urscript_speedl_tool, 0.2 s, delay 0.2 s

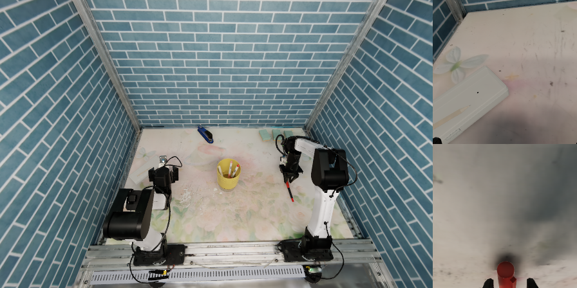R 394 855 456, 4 95 -32, 100 -3 5, 23. L -260 788 487, -28 39 88, 96 18 22, 93. Camera 876, 1 77 64, 100 -1 0

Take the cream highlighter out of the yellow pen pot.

speedl(in_tool([-0.080, -0.021, -0.169, -0.30, 0.12, 0.35]), a=5) # right
rq_move(188) # right
speedl(in_tool([0.000, 0.000, 0.000, 0.00, 0.00, 0.00]), a=5) # left
rq_move(0) # left
